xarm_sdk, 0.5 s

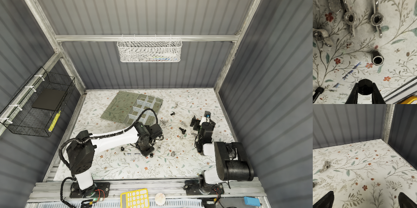R 370 -353 110, 94 -24 -26, -25 -97 -4, 94. L 178 11 69, 1 -2 -100, -78 -63 0, 20. Camera -124 -50 874, 63 -1 -77, -2 -100 -1
right.set_servo_cartesian([370.5, -352.9, 110.3, -171.8, -74.9, -22.6])
right.set_gripper_position(850)
left.set_servo_cartesian([177.7, 10.9, 69.2, 179.8, -1.0, -51.2])
left.set_gripper_position(183)

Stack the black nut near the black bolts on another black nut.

right.set_servo_cartesian([370.5, -352.9, 110.5, -171.6, -74.9, -22.8])
left.set_servo_cartesian([175.8, -20.6, 51.0, 179.9, 0.0, -63.4])
left.set_gripper_position(0)
